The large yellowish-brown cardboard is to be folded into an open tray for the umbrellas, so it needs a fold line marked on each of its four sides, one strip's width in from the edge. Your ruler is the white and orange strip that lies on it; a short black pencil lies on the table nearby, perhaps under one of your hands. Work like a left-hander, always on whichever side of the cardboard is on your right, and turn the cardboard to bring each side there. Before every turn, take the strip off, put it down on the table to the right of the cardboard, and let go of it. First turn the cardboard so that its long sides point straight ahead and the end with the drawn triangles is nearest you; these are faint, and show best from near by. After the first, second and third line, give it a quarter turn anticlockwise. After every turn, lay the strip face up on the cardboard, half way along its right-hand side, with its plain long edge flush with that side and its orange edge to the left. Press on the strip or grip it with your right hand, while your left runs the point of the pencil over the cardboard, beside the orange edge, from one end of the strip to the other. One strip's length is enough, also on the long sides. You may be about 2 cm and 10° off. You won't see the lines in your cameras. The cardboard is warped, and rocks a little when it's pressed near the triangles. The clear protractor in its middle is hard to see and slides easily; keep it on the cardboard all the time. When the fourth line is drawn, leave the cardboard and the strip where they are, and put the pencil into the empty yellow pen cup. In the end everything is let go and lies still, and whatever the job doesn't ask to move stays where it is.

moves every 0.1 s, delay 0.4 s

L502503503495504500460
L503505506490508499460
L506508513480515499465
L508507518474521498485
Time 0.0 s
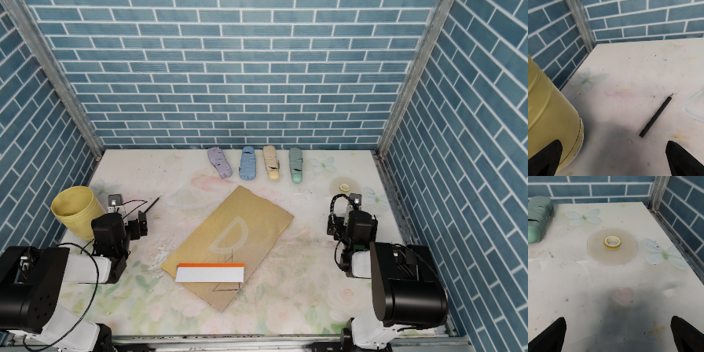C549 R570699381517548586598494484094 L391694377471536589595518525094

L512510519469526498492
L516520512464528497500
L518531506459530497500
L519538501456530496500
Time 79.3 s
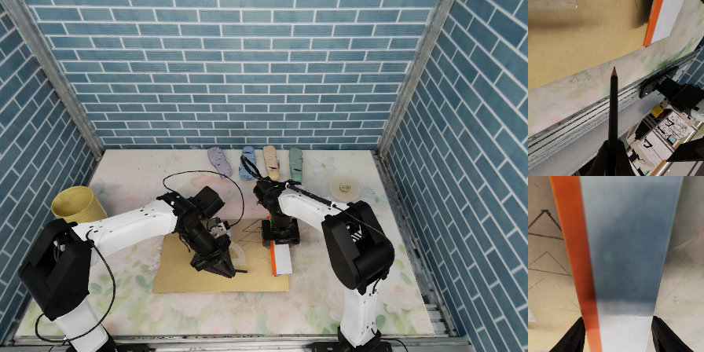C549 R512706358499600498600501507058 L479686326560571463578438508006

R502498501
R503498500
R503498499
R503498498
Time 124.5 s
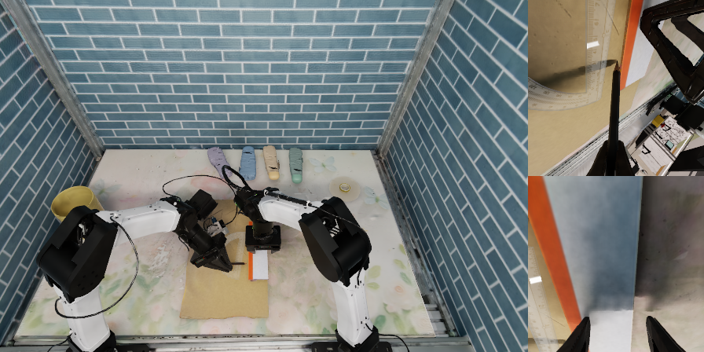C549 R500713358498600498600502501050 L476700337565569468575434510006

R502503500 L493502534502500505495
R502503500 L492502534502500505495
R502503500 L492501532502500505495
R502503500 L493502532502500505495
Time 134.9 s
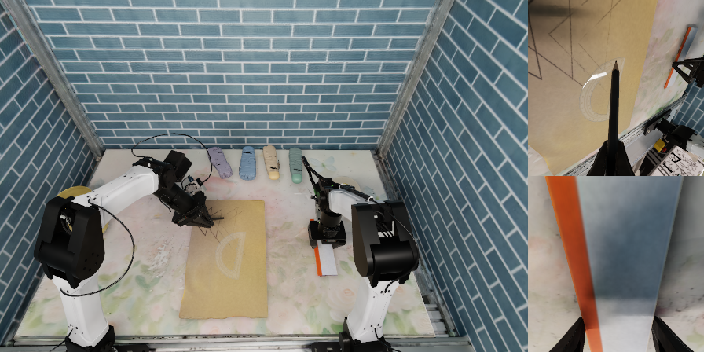C549 R548714363499600496600501500058 L462687363563577489578438508006

R499495501
R499497501
hold
hold
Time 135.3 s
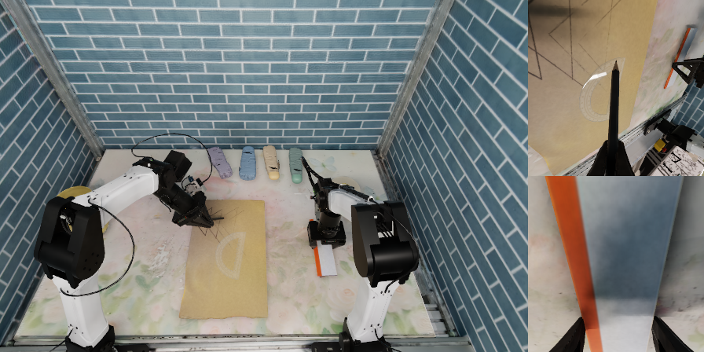C549 R548714363499600496600501501058 L462687363563577489578438508006

hold
R500504500
R500508500
R500507500500500499515
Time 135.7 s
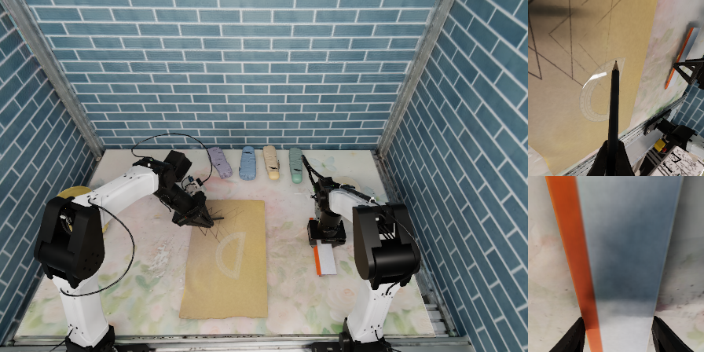C549 R547713363498600498600502501058 L462687363563577489578438508006

R500506500500500499515
R500504501500500499510
R501504500
R501504500
R501504500
R501493500
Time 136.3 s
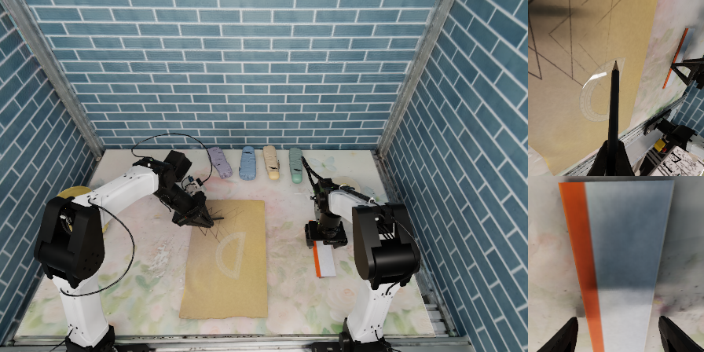C549 R547714363498600498600502501072 L462687363563577489578438508006

R501481499
R501470500500499501500
R500460503502498502500
R489459510511486508500 L495503497507504499495
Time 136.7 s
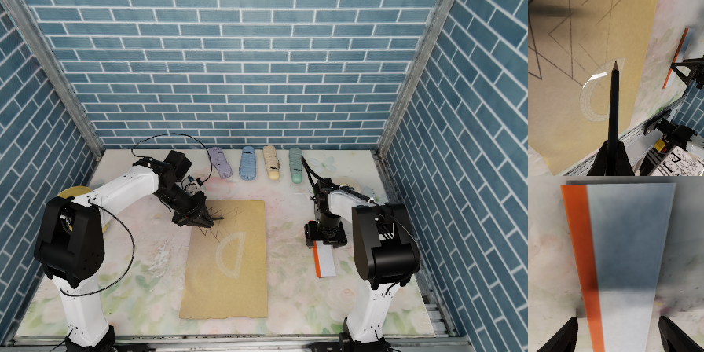C549 R547714363498600498600502501072 L462687363563577489578438508006

R479463516518475515500 L491506493514508498495
R467475522523466520460 L482511486527516495495
R459487527526462523460 L477509485540523492495
R453495532528459524460 L473506489549527490495
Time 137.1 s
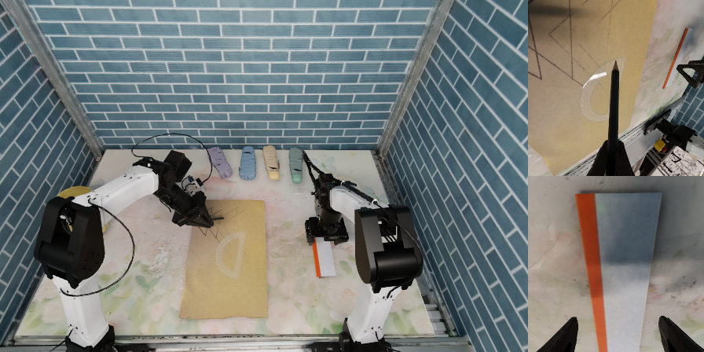C549 R546707364497600500600503503072 L462687363563577489578438508006

R451496537531458525466 L475505495555530489495
R449492541534457526475 L478506496557532489495
R448493542534457527500 L479506495557534488495
R448495540534457527500 L480505494558535488495
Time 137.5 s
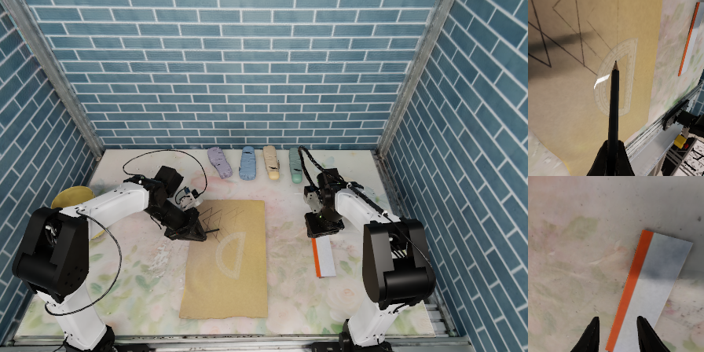C549 R538701367478597514593517533029 L455693354564577493576436487006

R449494537534457528500 L481504493559535487495
R450495536535458528500 L484506492560536487495
R452494538536459529500 L486508491560536487495
R465501529529470522500 L494511496549529490495
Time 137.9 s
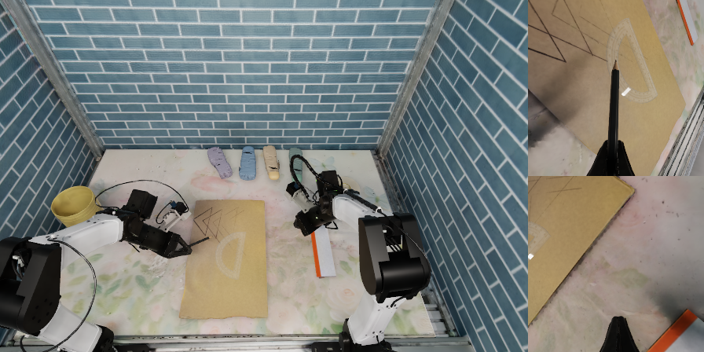C549 R525702375452585523571523566000 L446699349569572507564444448006

R478507518521481515500 L500515499536522492495
R489507508514490510500 L505513502524514494495
R493507506510494507500 L505509504517509495495
R495509504506495505500 L503506504513505496495
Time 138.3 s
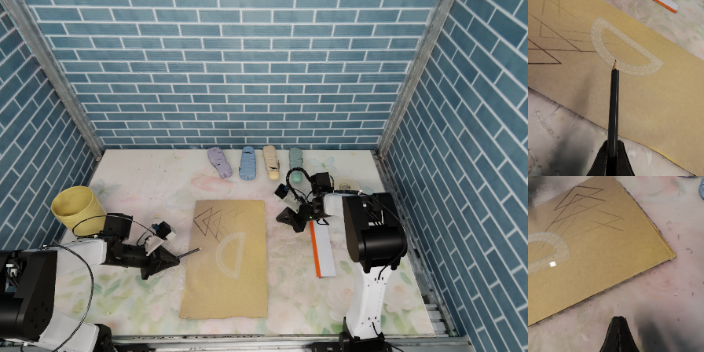C549 R511707384425564516535517592000 L438705345579560516539472412006

R497511501503496504500 L503505502509504496495
R497510500502497504500 L503505500507503496495
R497508501502498504500 L502504499505502496495
R497505501502498504500 L502501499504502496495
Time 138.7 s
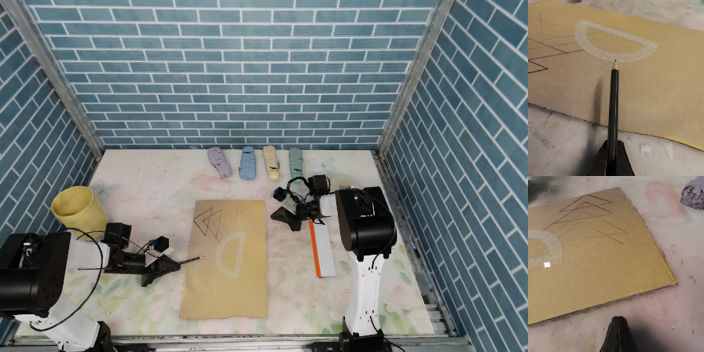C549 R507710388417554515521505598000 L437712345583553516523493403006

R498504500501498503500 L502501498503502497495
R498504498500498503500 L501501497502501497495
R498504498499498503500 L501501497502501498495
R498504498499498503500 L501501496
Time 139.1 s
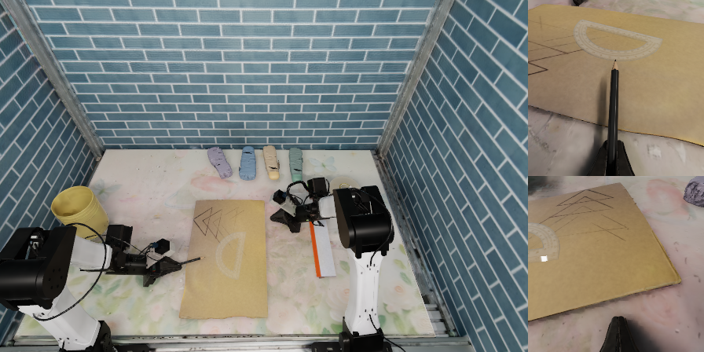C549 R507713388416553515520503598000 L438714346584551518522497402006

R498504498499498503500 L501501496
R499504498 L501501496
R500504499 L500501496
R501504499 L500501497
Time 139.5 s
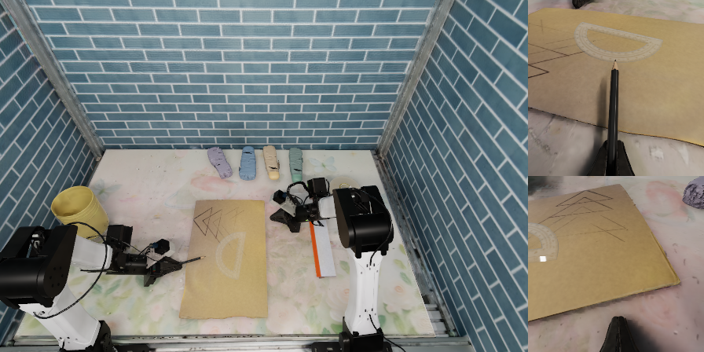C549 R506713389416552515519502598000 L438714346585550518521499402006

R502504500 L500501497
R502504500 L500501498
R502504500
R502504500
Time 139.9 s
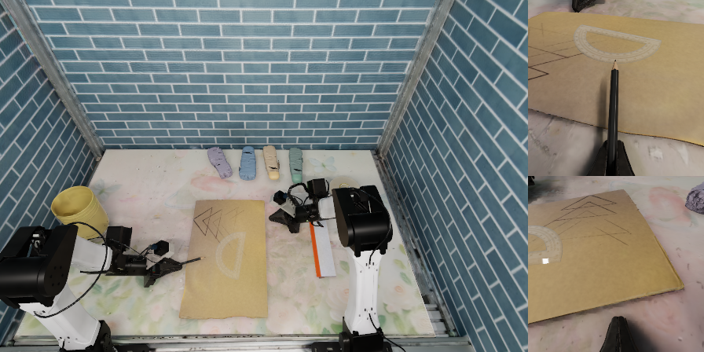C549 R506713388414549514517502598000 L438714346585548518521500402006

R502504500
R502504500
R502504500
R502504500
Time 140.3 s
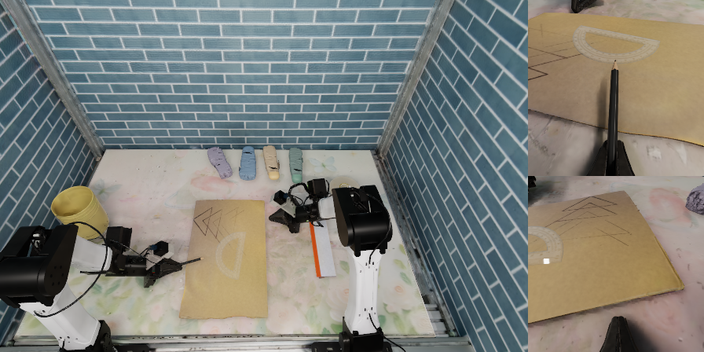C549 R506713388414549513517503599000 L438714346586548518521500402006

R502503500
R501503500
R501502500
R497502501 L503500499
R494501501 L506500497
R489501504 L508500493
R484501506 L510500489
R477501510 L511500484499502501495
R473501511 L512500482500503502495
